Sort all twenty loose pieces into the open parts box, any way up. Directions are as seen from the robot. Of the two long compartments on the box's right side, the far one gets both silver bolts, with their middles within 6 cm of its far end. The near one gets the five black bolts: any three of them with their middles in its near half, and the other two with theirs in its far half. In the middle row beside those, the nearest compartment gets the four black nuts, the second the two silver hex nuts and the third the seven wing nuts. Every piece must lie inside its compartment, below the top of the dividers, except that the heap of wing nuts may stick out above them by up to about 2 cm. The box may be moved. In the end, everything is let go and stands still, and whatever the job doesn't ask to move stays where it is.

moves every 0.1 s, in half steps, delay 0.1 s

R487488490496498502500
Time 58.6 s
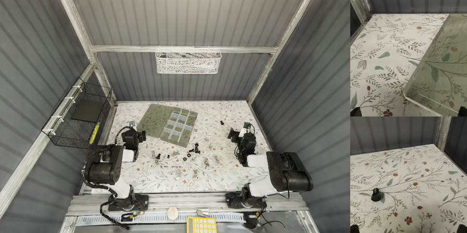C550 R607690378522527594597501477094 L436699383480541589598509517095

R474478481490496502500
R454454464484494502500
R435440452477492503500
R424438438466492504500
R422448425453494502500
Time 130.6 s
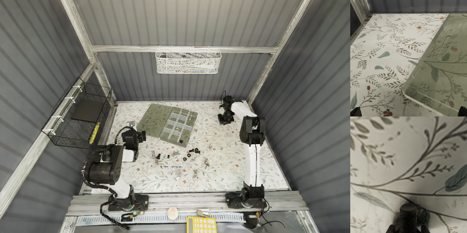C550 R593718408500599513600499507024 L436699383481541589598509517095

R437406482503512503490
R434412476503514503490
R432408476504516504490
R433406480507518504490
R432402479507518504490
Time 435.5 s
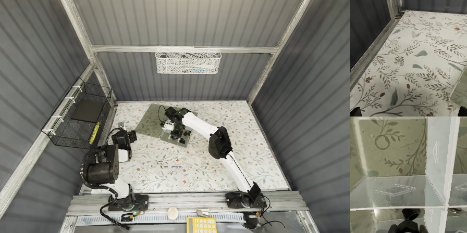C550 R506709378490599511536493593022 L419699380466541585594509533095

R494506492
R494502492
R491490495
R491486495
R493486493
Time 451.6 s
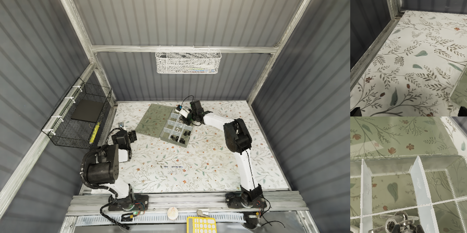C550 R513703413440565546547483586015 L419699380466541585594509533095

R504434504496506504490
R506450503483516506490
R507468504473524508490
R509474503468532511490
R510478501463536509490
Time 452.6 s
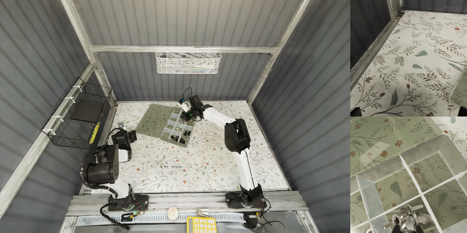C550 R515699413447574541572513568015 L419699380466541585594509533095

R507492496462546508490
R508494494462546508490
R511496494462546508490
R511496494463548506490
R511498494463548506490
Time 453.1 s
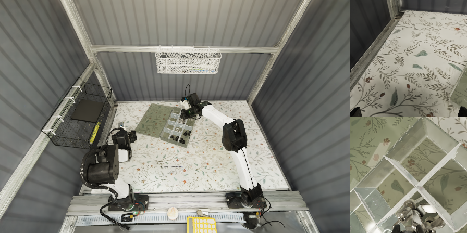C550 R516698412454580537586530542015 L419699380466541585594509533095

R511492494465548505490
R510488493465548505490
R510496493472538503490
R508504491479528502490
R510514490486520500490
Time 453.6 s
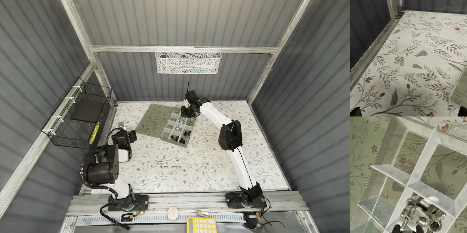C550 R516698412459585533591540511015 L419699380466541585594509533095

R506516497490514499490
R503514500494512500490
R501516501494510500490
R501510501497508500490
R501506501
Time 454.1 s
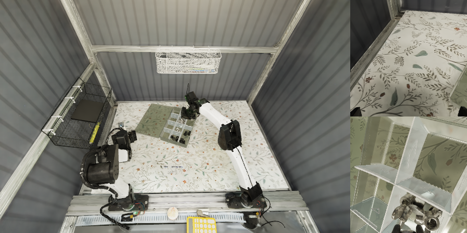C550 R517701411462587531591540500015 L419699380466541585594509533095

hold
hold
R500496503
R500494503
R500494503
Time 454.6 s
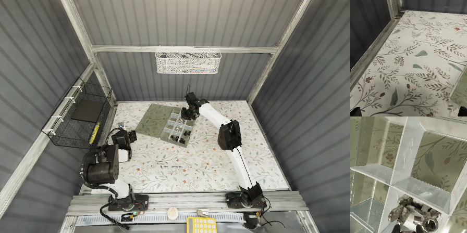C550 R517703411462587531591540498015 L419699380466541585594509533095

R500494503
R500494503
R500494503
R500494503
R500494503
R500494503
R499494501
R499494501
R499494501
R499494501
R500494503
R500494503
R501494501
R500494503
R500494503
R501494501
R501494501
R501494501
R501496501
R500500503
R500506503
R499512504
R499518504
R499514504
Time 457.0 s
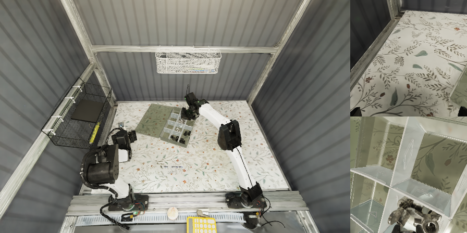C550 R517703412462587532591540499015 L419699380466541585594509533095

R500514503
R501516501
R503516500
R501514499
R501514499
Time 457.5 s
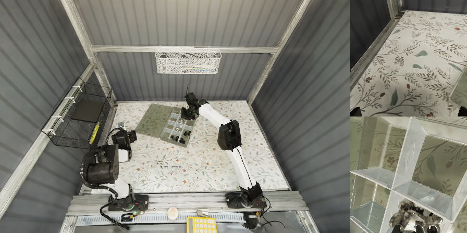C550 R517703412462586533591541499015 L419699380466541585594509533095

R503512500
R503512500
R501512499
R503512500
R503512500
R501510499
R503510500
R503510500
R501510501
R501508501
R500508500
R501508501
R501508501
R501508501
R501508501
R501508501
R500508500
R503508500
R501508501
R501508501499498499514
R501508501499498499509
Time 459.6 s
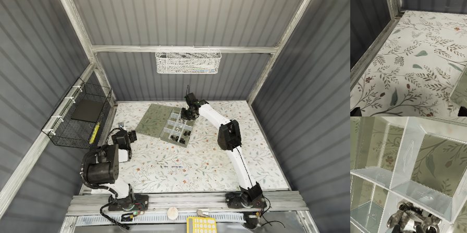C550 R517704412462587532591541499015 L419699380466541585594509533095

R501508501499498499508
R501504501
hold
hold
hold
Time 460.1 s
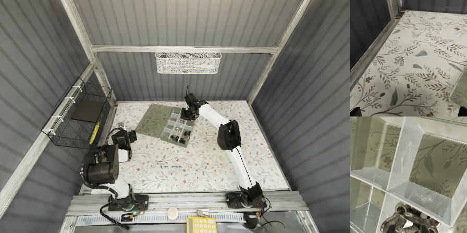C550 R517705412463587532592540499024 L419699380466541585594509533095

R501474496503496494500
R503448491505492491500
R501414470512486481524
R500394448515480473524
R501384418518476464540
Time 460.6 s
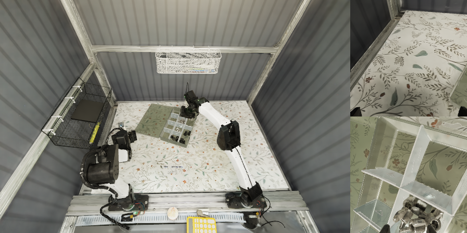C550 R516699412465587534593536504041 L419699380466541585594509533095

R502354405523474464540
R510366432521482475533
R518374429521484475513
R524398420518484470500
R525414413518482461500
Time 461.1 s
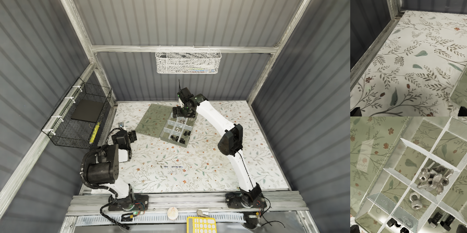C550 R512680398473589538596519522093 L419699380466541585594509533095

R522416408518480461500
R521434434515486473500
R530456465509494481500
R535474489505502489500
R534482499504504490500
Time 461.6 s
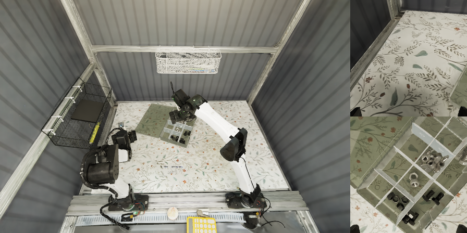C550 R511670385482589541594503535093 L419699380466541585594509533095

R528482499504504493500
R525480499504504496500
R523480502504504498500
R521480501504504498500
R521480501504506498500
R521480501504506498500
R523480502504506498500
R521480501504506498500
R521480501504506498500
R521480501504506498500
R521480501504506498500
R521480501504506498500
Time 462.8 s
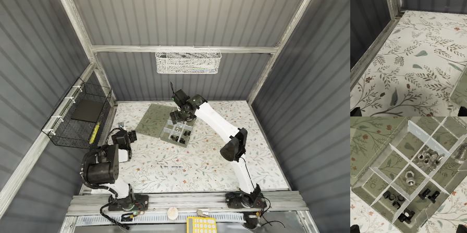C550 R512670385484590542594500535093 L419699380466541585594509533095

R520480500
R517480500
R511484500
R506492500
hold
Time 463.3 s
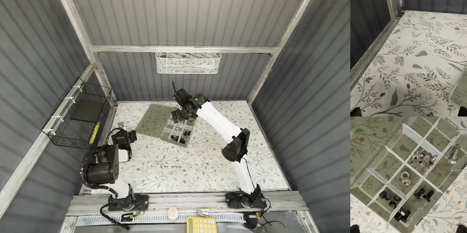C550 R514668385486589544594499533093 L419699380466541585594509533095

hold
hold
hold
hold
hold
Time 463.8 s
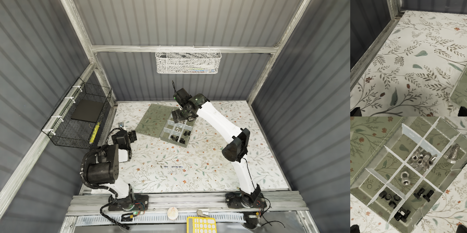C550 R515668385486589544594499533093 L419699380466541585594509533095

hold
hold
hold
hold
hold
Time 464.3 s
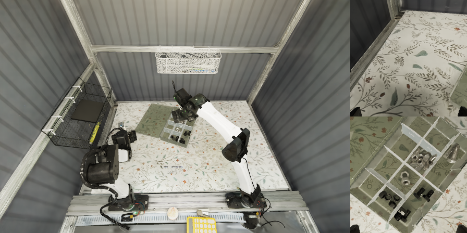C550 R515668385486589544594499533093 L419699380466541585594509533095

hold
hold
hold
hold
hold
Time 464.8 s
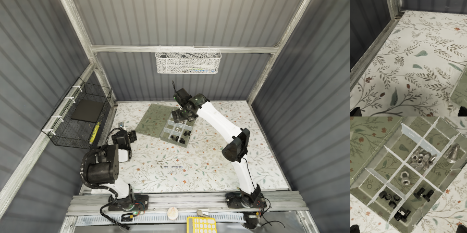C550 R515668385486589544594499533093 L419699380466541585594509533095

done
